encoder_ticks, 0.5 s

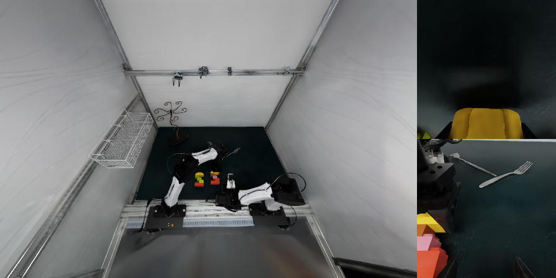R joints 85 92 36 -26 65 81, 169 -82 68, 91 0 -42, 0 -100 0, 55. L joints -47 125 94 -67 10 -45, 240 8 29, -22 -4 -98, -1 -100 4, 63. Camera -133 65 886, 64 -1 -77, -2 -100 0
3019,3090,2452,1755,2784,2965,55,1514,3465,3123,1287,2166,1533,63

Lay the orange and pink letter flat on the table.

3019,3090,2452,1755,2784,2965,54,1517,3470,3118,1261,2167,1530,23
